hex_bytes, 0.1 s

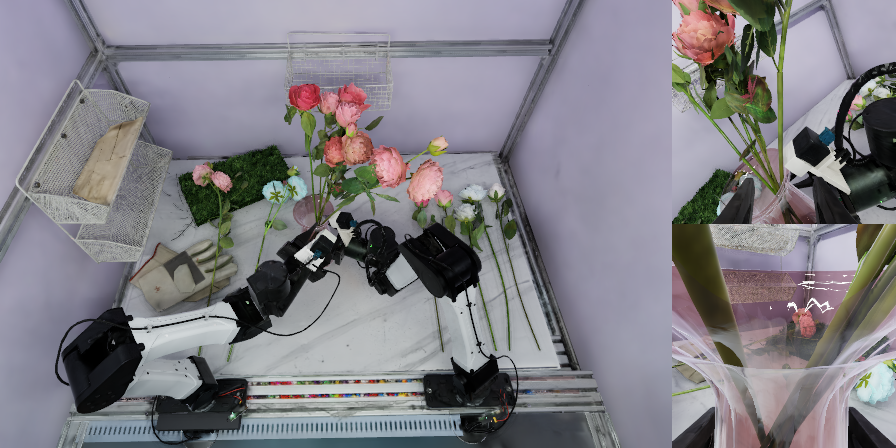R -57 865 563, -91 -4 41, 41 1 91, 78. L -39 732 469, 49 3 87, 76 48 -44, 40. Camera 994, -1 83 56, 100 1 0

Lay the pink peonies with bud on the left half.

80080080080080080041585B7F989C80080080091E
